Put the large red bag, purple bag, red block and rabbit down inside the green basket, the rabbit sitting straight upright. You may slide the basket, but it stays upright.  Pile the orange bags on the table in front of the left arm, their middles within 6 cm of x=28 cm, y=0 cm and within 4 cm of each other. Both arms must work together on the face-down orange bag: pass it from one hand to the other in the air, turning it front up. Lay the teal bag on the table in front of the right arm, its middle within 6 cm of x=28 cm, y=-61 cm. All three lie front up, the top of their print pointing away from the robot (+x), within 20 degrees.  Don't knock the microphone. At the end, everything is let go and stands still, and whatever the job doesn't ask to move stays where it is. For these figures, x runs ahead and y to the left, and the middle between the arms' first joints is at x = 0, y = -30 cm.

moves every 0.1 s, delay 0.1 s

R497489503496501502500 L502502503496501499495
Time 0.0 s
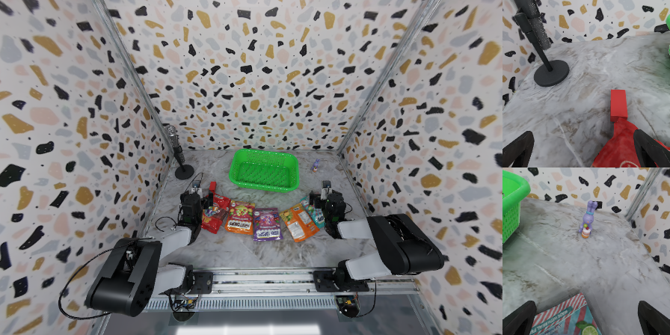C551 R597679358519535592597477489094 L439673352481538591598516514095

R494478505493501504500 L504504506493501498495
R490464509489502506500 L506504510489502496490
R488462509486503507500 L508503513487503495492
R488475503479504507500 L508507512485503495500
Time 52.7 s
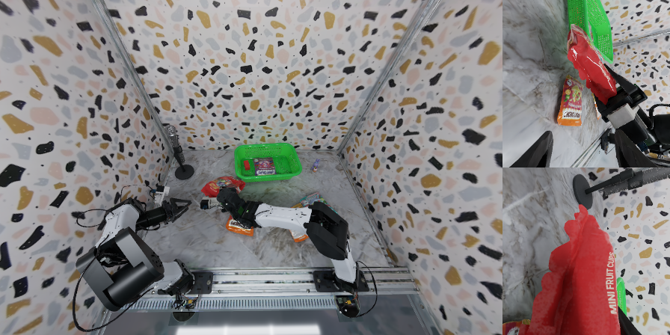C551 R469663348452544576505415552039 L438656325575538555547412498059

R523429530512510506490 L508503492498509508500
R518433524512509507490 L506503492498507506500
R519431526512509507490 L507501492499508508500
R527433534513511505490 L506501492500509509500
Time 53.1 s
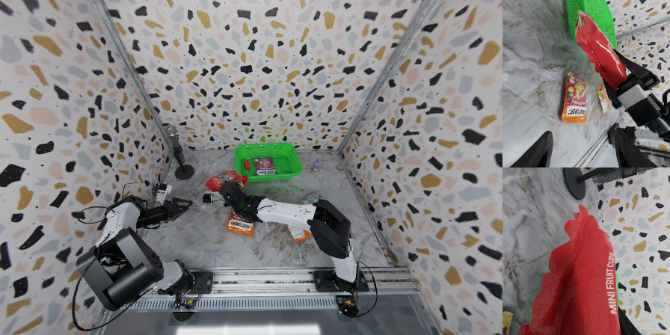C551 R472660353456544578504414551039 L439657325575542551552415492059

R527435532513511506490 L506501492499508508500
R524438527512511506490 L504501492498506506500
R529441530512512505490 L504501492498507507500
R533443535513513503490 L505501492499510509500
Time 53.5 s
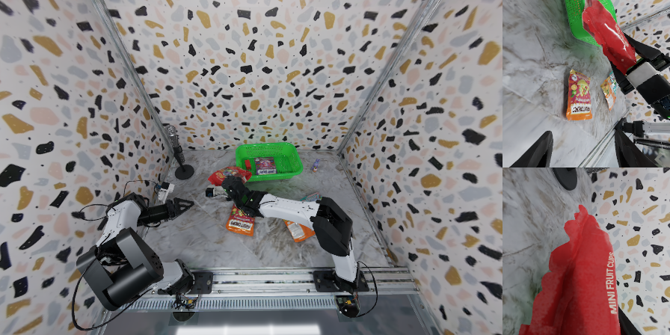C551 R476657358459543581504413548039 L440657325576545548556418487059

R540445543513514501490 L506500492501512512500
R537447538512513502490 L505501491499509509500
R535447538513513502490 L505503491499509509500
R530447535514511502490 L504502491500510510500
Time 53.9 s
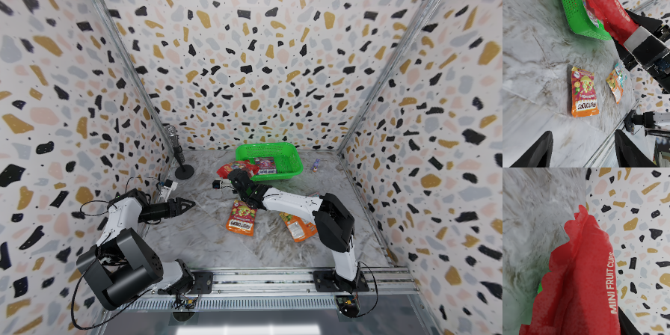C551 R487655370471543586503411545039 L441657325575550543562425478059

R520448526513508503490 L504501491500509509500
R521452529513508503490 L504501491500510510500
R527457535513510501490 L504502491500512510500
R533461542514512500490 L505501491501514512500
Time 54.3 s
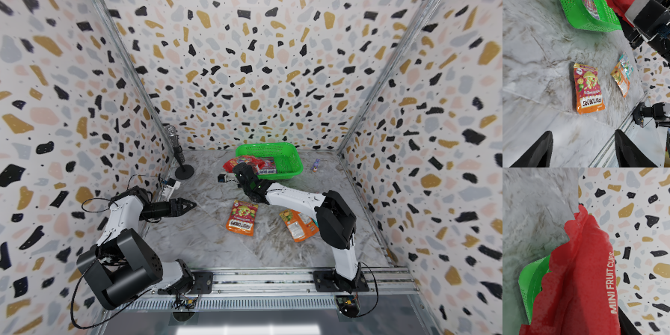C551 R491653375475541588501409543039 L442657325574554539566431471059

R536468545514513499490 L505501491502514512500
R535476545514513498490 L505503490501515512500
R531480542514513498490 L504504489501514512500
R526484538515512498490 L503503490501515512500
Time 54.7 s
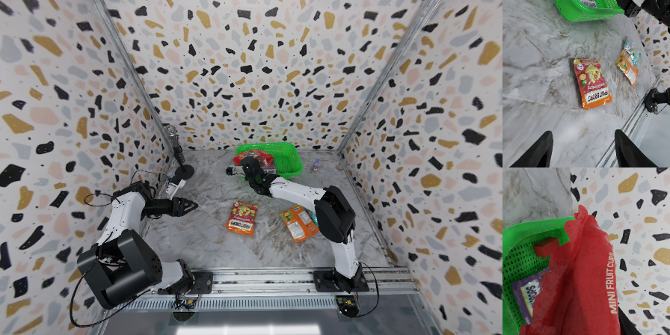C551 R503656387488540591497408540039 L444656325572560533568442456059

R524485536516512499490 L503504490501514512500
R524486536516512499490 L503504490501515512500
R518477528515510502490 L502504490499511509500
R516480526510509501490 L502504490500513510500
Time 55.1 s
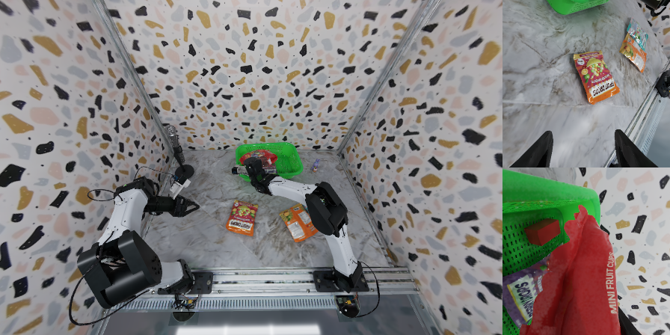C551 R509665395497538593492408538039 L445656325570566528568452444059

R514482526505509501490 L503503490501516512500
R509485525498508502490 L504503490503520514500
R509493522490507501490 L504503490503522515500
R510501515485506500490 L503505489503522516500
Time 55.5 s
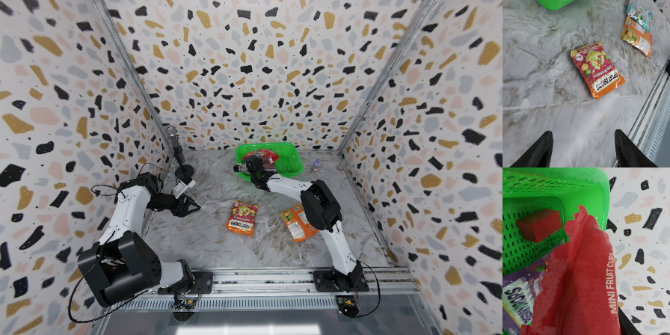C551 R511667400501541591492409541039 L447656325567571523563463432059

R509509510482504500490 L502505489503522516500
R508514505487503500490 L501505489503522516500
R507517501492503500490 L501505489503522516500
R507509500497503500490 L501505489503523516513
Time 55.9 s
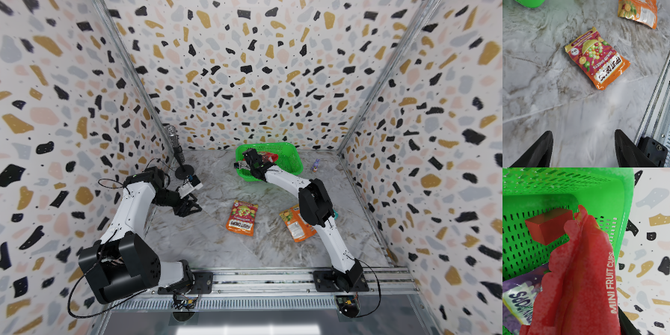C551 R511673403503556583492417556039 L449656325560578517551478417059

R505497503501503501490 L500505489503524516513
R505492504503503502514 L499504490503524516516
R505492504503503502500 L499504490503524515510
R505490506499504503512 L499504489502523515515
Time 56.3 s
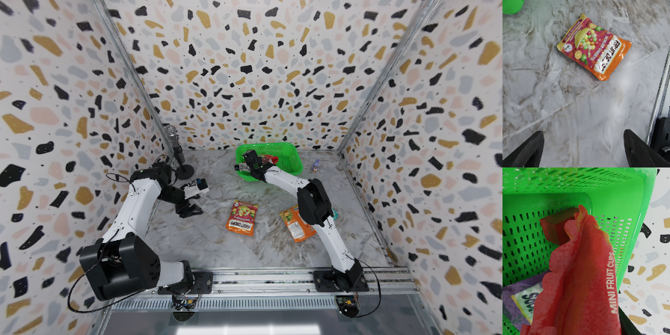C551 R511675403504557582491419558051 L451656325552585511530494405081

R506490508495504503500 L499504489502523516511
R506490508492504504510 L497504489500517512506
R507496504490503504510 L494504490498510509500
R508506492487503502510 L492504490496505506500
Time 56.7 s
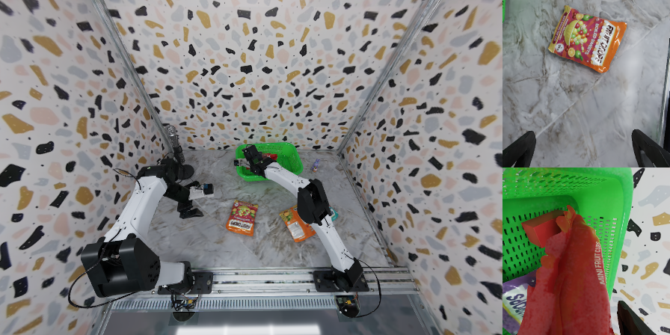C551 R511669406502559581497419559061 L452656325545589508512503401091

R508513485485503501505 L493503490495502505500
R508519481485502500500 L494503490495501504500
R507520484488501500500 L495502490495501503500
R506519485489501500505 L496502492495501502500
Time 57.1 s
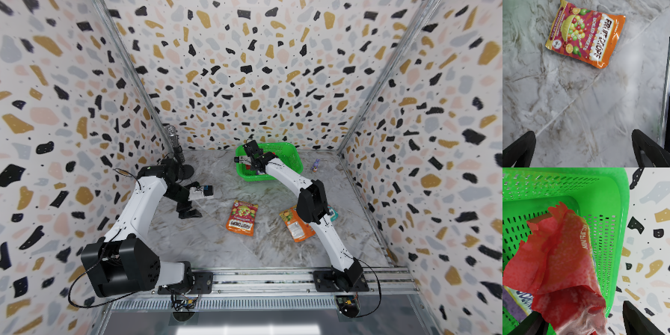C551 R512668404502565576500424565065 L452657324543590507511502401091

R505515485490501500505 L498501494496501502500
R505512484490502501500 L499501497
R504509485491502501500
R504506486492502501500
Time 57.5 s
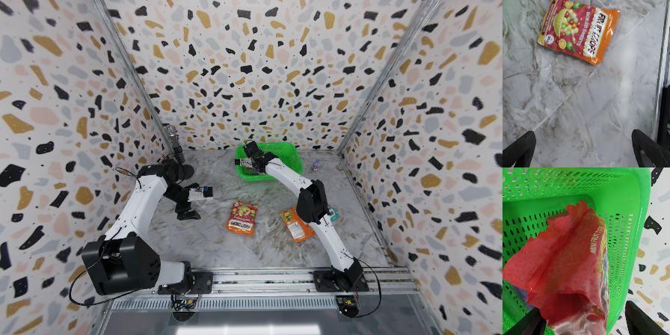C551 R512671401502571571500429571070 L451657322541591503510499400091

R502502489494501501500
R501499492496501501500
R501497495
R501497496
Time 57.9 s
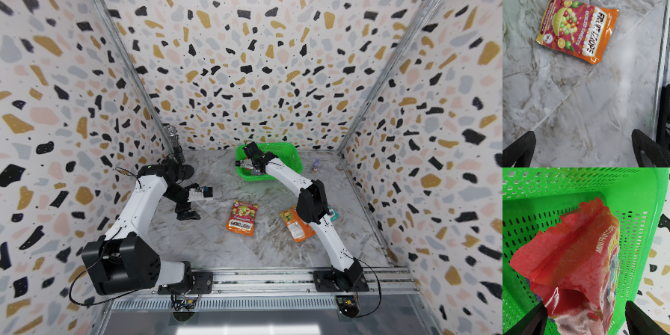C551 R513673399503574567501433574070 L451657322541591502510498400091

R500497497
R500497497
R500497497
R500498498
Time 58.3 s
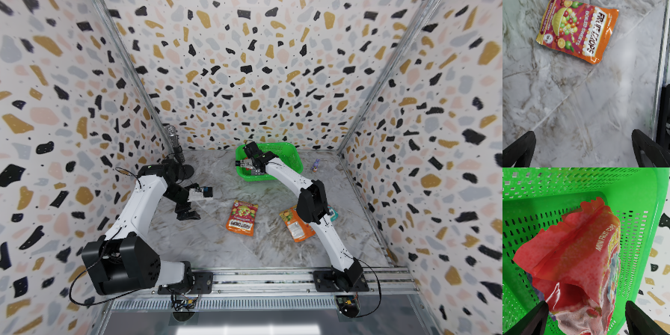C551 R513673398502575566502434575070 L451657322541591502510498400091

R500498498
R500498499
R500498500
R501497501
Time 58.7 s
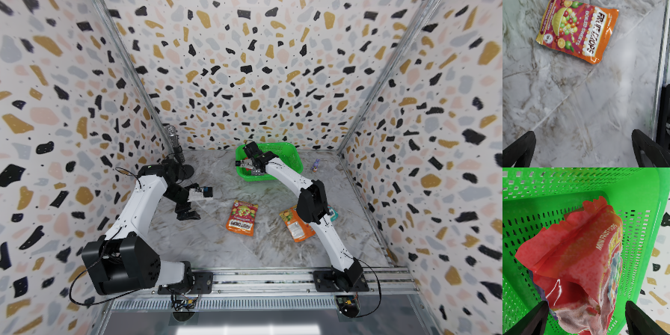C551 R513673398503575566502434575070 L451657322541591502510498400091

R500497501
R500497501
R500497500
R500497501
R500497501
R500488495504500500500 L506502498505500501500
R500479489507500500500 L511505496509500502500
R503468483510500500500 L518509492513500503492
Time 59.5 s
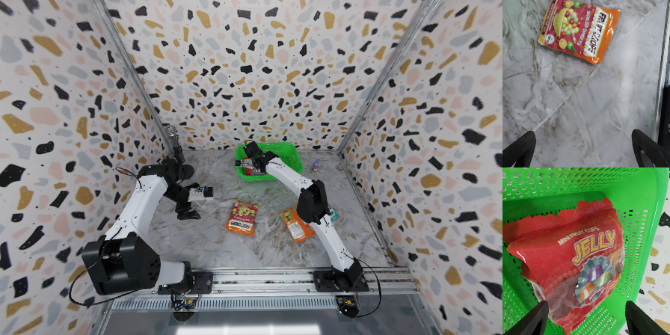C551 R514672397503574567503433574070 L452658322540591505508501400091

R501458480513499500500 L520509491516499505492
R499459482513499500500 L517509495516498505500
R504462486512497500500 L515510498517497505495
R511467488510495499500 L513511500517496506495
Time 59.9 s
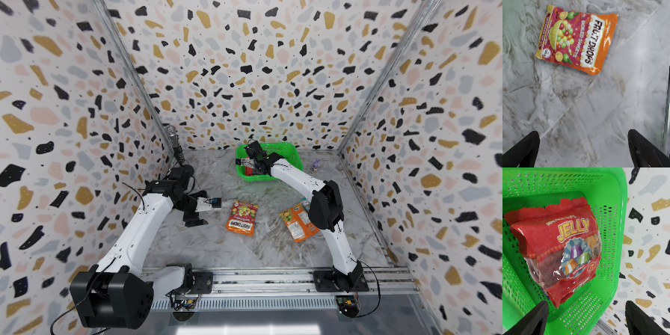C551 R514656391501564577504424564070 L460660317538591516504516401082

R517470488508493499500 L514512500517495506500
R511479492506494499500 L507507504513495504500
R513477494506493499500 L506506506514494504495
R516477494506492500500 L509508505515494504495
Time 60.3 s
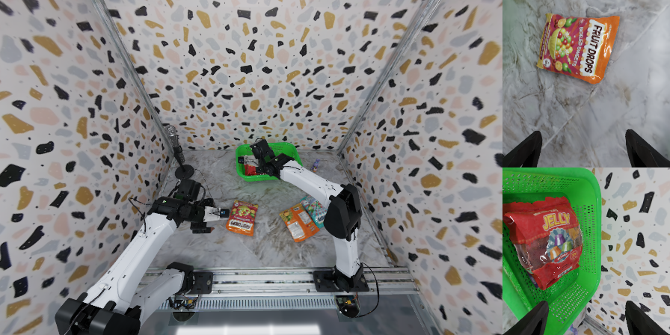C551 R517646387496558581502419558070 L465663315535590526502527404079

R522477490506491499500 L514510500517495505500
R516482493505493499500 L508506503514494504500
R516480491506492500500 L507504507516493504494
R519484489506491500500 L509506508517493504494
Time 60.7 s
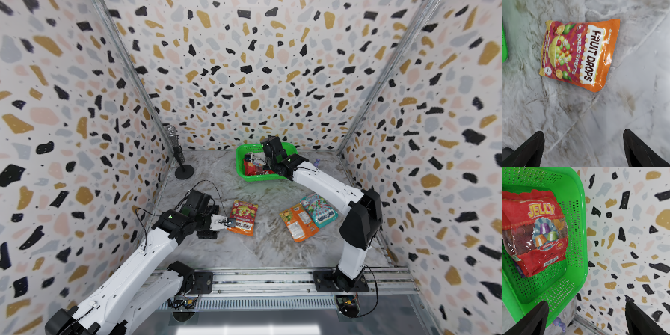C551 R524636384492551585501414552070 L470666312532588536499539408074

R525490485505490499500 L513508504518494504500
R530487484507490500500 L513506504520493503495
R530486483509489501500 L513504507522491503495
R529489482509489501500 L512503508522491502500
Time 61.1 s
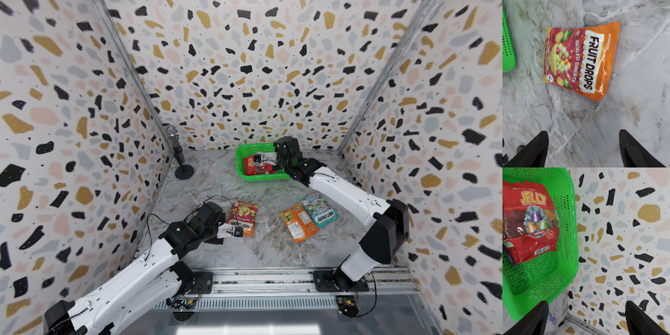C551 R535628378485544588499411545070 L477671308528583548492552415065

R528494481509489500500 L512502509522490501495
R528497481509488500500 L511500510523489500495
R529501480509488500500 L513500509523490500500
R519503486506490500500 L507497511519490498500
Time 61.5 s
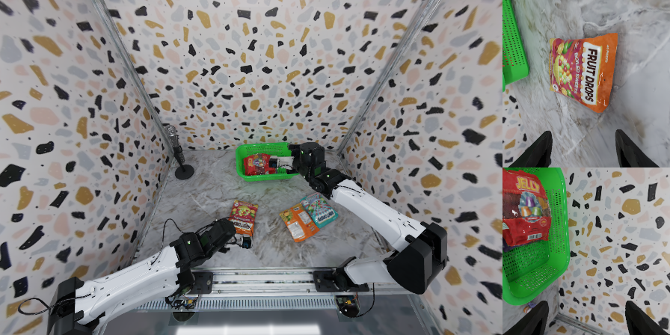C551 R547624371478536591498407536070 L483674306525575561488565425061

R518503486507489500500 L507498511518490498494
R520504484507488500500 L509497509519491498494
R529509479507489500500 L514499505521493498500
R520506484505490500500 L510497506518493497500
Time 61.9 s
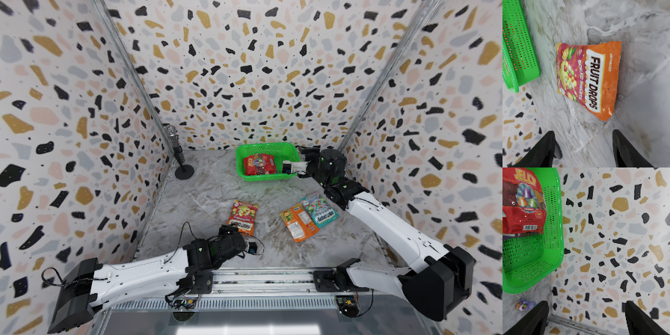C551 R558623366473528592498404529070 L487676305522567571484574434055

R516506483507488500500 L508498508519492497495
R518512483507487500500 L509497507520492496495
R527519479506488500500 L512501504521494497500
R526521477507487500507 L508508506517494496500
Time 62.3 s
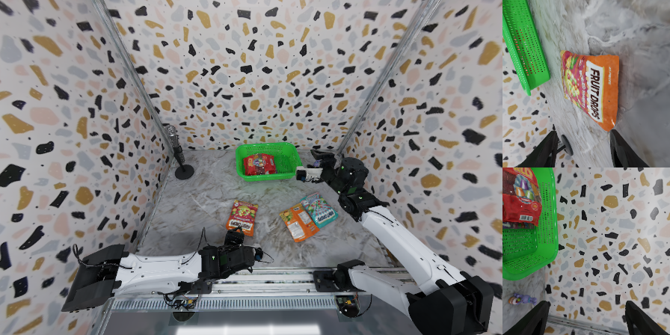C551 R568623360467521592498402521070 L492680304519558579480581445051

R521522477509485500507 L504511510513493493500
R517526478509484500500 L502513511510493492500
R507522485506486500500 L502506509508494491500
R502519487506487500508 L501497508507495491500
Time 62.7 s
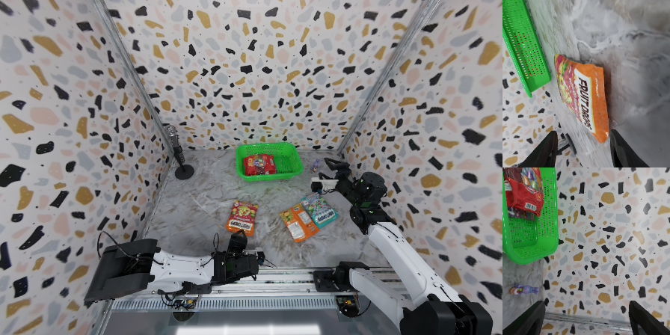C551 R578628355462514592499401514077 L493687304517554582479584449051

R500518488506488500508 L500491507507495491500
R504523488505490500505 L498491506506495493500
R504523490504491499500 L495493506505495495500
R502519491503492499500 L494494505505496496500
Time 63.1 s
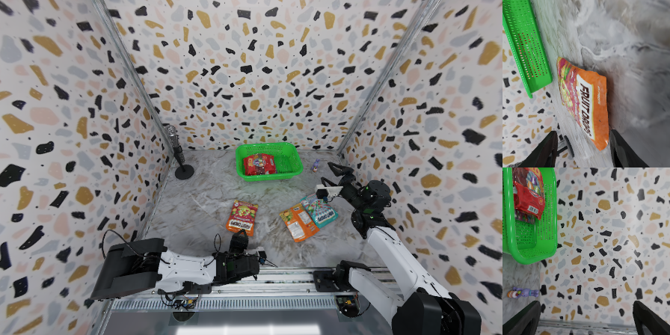C551 R581631352456508589499400508085 L494687305519552584484586451051

R501519493502493499500 L494495504504496497500
R501520493500494500500 L496496503503497498500
R501522494499494500500 L499496502502498498500
R502523494499495500500 L500497501
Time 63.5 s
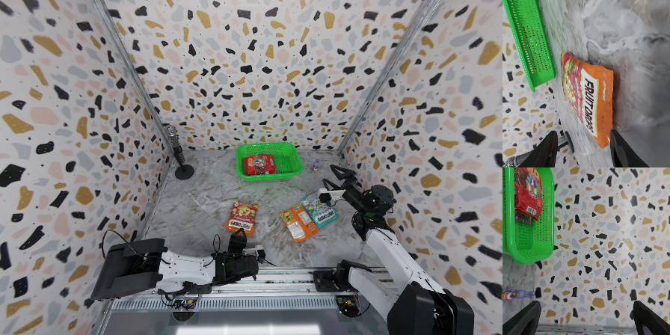C551 R583632350452503588499400502085 L493686306517548586487588454051

R502524494499495500500
R501523495498496501500
R499519496497496501500
R498517497497497501500
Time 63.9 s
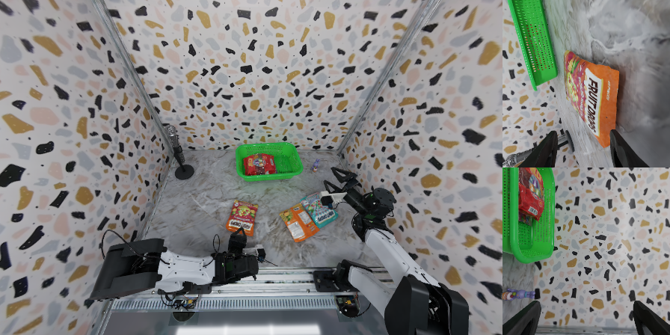C551 R584634349450501587498400500085 L493685306517547587488588454051

R498517497496498501500
R499518498495498501500
R499520498494499501500
R500517499495499501500
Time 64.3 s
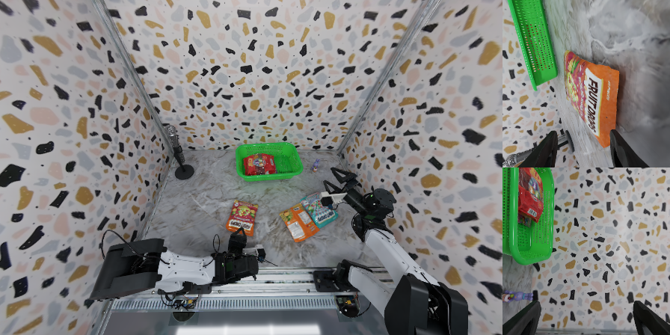C551 R583635349449501586498400500085 L493685306517547587488588454051

R500512499497499501500
R500507499
R500502499
hold
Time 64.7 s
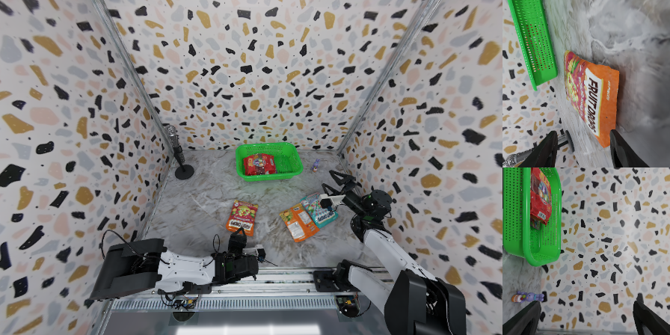C551 R583639349448504585499400504085 L493685306517547587488588454051

R500498500
R500498500
hold
hold
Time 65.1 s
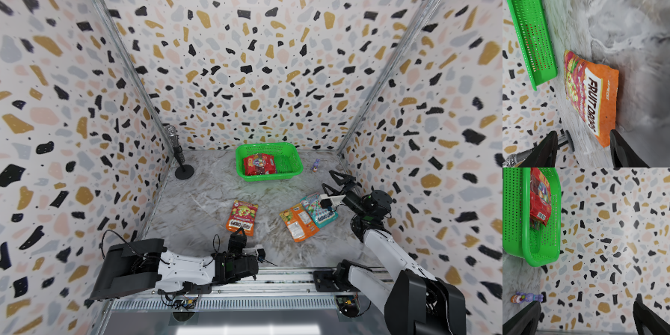C551 R583638349448503585499400503085 L493685306517547587488588454051

hold
hold
L502509500
L502518501
L503524502
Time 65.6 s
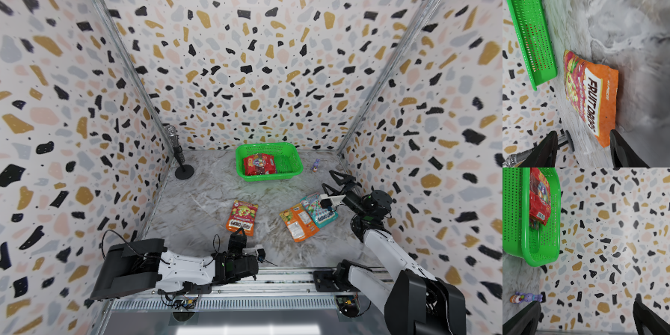C551 R583638349448503585499400503085 L493687306517547587488588454051

L502525504
L505517506
L507512508500501496500
L507506514500500496500
